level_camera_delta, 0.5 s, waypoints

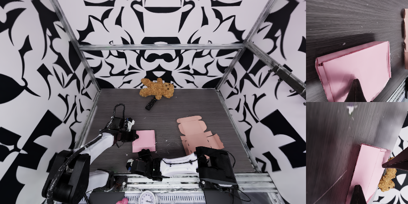R -58 760 212, -30 63 72, -28 -78 57, 0. L -101 747 298, 59 77 25, 81 -58 -12, 0. Camera 802, 0 78 62, 100 0 0

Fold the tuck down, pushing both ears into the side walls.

R500511505500500500500 L498506494497500502500
